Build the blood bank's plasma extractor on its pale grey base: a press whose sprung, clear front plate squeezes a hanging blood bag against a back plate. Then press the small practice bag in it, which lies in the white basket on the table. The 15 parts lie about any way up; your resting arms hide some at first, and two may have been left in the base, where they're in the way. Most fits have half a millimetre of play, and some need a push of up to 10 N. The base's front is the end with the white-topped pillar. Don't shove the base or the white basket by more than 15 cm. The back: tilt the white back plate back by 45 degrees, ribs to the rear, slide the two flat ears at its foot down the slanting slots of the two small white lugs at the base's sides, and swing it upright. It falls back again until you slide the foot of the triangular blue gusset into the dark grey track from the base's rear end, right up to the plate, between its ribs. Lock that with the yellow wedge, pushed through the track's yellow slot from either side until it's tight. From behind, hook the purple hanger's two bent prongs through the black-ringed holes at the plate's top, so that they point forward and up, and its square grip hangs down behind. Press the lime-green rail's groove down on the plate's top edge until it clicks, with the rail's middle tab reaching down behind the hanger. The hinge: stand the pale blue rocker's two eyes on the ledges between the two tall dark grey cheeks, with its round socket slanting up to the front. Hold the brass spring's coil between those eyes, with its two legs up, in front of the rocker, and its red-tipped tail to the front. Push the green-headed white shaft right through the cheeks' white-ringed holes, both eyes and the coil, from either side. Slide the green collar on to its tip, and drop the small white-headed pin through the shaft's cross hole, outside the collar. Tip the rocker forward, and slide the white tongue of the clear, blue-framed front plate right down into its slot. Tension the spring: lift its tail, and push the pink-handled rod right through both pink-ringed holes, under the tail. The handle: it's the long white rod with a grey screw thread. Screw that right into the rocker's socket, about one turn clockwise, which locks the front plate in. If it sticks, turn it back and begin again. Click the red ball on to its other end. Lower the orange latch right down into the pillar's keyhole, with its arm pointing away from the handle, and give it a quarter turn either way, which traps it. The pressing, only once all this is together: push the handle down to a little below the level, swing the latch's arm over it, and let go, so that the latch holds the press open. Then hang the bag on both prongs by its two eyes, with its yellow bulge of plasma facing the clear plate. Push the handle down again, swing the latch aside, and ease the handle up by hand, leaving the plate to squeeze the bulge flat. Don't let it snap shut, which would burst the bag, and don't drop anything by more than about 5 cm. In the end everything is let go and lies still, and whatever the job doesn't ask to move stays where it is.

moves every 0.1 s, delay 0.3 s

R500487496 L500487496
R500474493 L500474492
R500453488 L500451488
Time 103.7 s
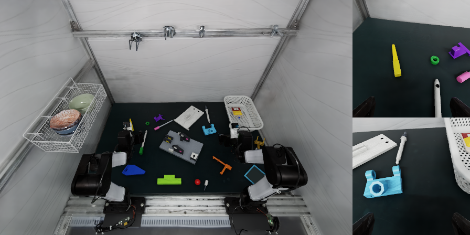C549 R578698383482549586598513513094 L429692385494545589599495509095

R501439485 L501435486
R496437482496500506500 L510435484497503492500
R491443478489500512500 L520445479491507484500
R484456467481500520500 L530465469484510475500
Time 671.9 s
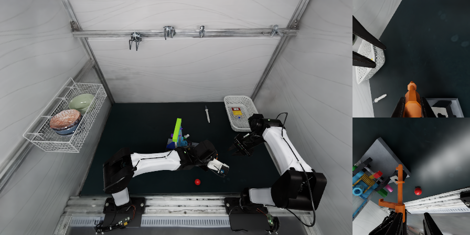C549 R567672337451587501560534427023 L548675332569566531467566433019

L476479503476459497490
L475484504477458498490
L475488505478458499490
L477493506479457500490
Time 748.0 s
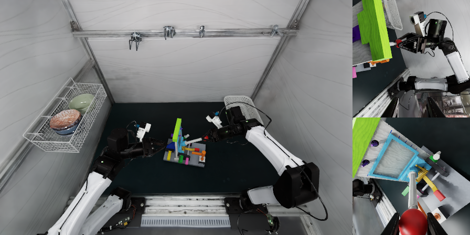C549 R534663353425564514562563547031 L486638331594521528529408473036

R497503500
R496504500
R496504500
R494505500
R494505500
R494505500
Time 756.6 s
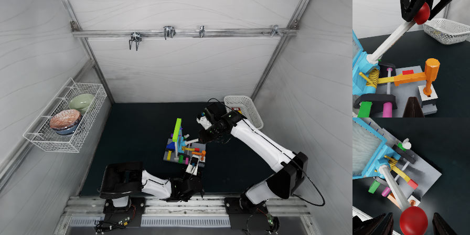C549 R534665353474594523589514544045 L523683333536522591593501463000

R499502501499500499490
R500501501500500499490
R499500500500500500490
R499499500500500500495
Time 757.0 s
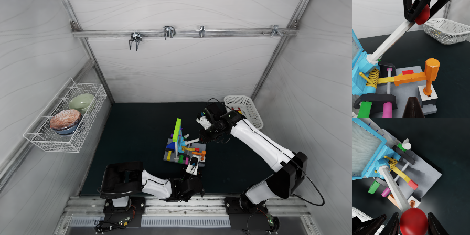C549 R533665354474594523589513544032 L523683333536522591593501463000

R499499500500500500495
R499499500500500500495
R499500500500500500505
hold
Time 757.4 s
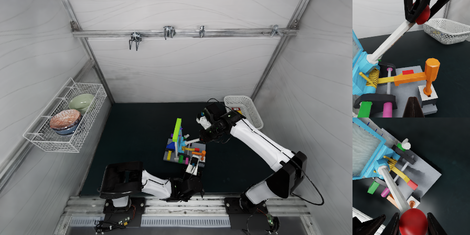C549 R534665354475594523589513544031 L523683333536522591593501463000

hold
R505506500501500506500
R511512499502500511500
R514518497503499516500
R515519497503498519500
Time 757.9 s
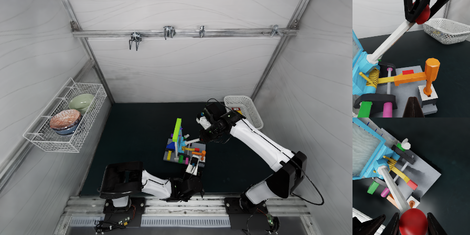C549 R534665354475594523589513544031 L523683333536522591593501463000

R511519498504497520500
R510520498504497520500
R509520498505496519500
R508520499505496519500
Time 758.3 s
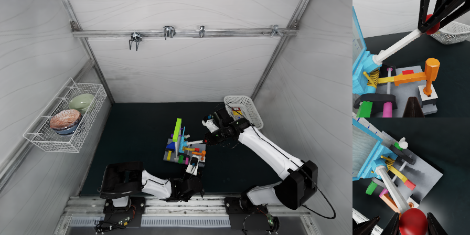C549 R539670353462589526587525542031 L523683333536522591593501463000

R506521499505496519500
R505521499506496520500
R504522499507496520500
R504522500507496520500
